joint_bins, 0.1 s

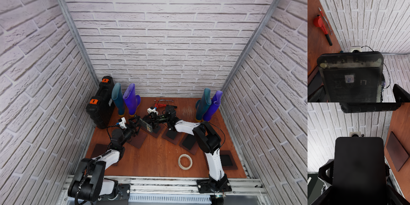R joints 32 124 79 44 -68 90, 359 104 207, -17 98 -1, -3 -2 -100, 73. L joints -13 82 25 56 27 -90, 363 143 214, 77 -64 -1, 2 0 100, 93. Camera -78 74 936, 64 -4 -77, -6 -100 1

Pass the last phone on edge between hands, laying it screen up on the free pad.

128 128 128 128 128 128 163 138 120 122 126 138 128 255
